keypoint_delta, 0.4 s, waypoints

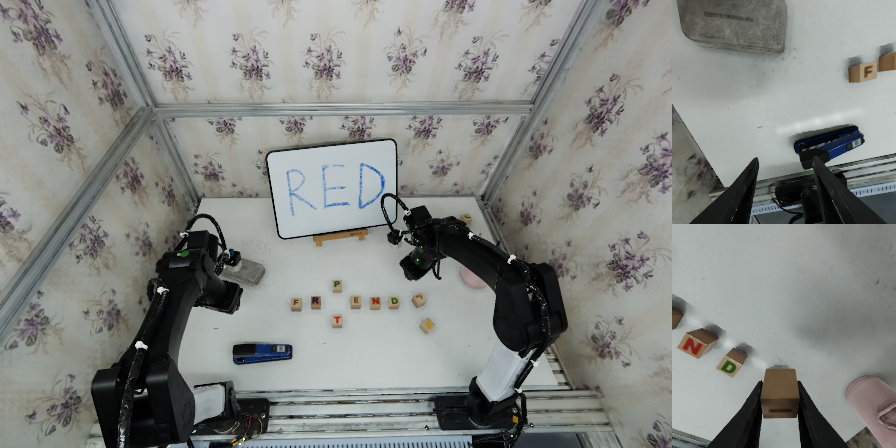R 229 778 482, -6 98 17, 76 -7 64, 29. L -273 734 358, 3 99 16, 97 1 -24, 53. Camera 875, 1 76 65, 100 -1 0

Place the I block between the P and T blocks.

R391495476517502481473504487 L500500501506500498497501499
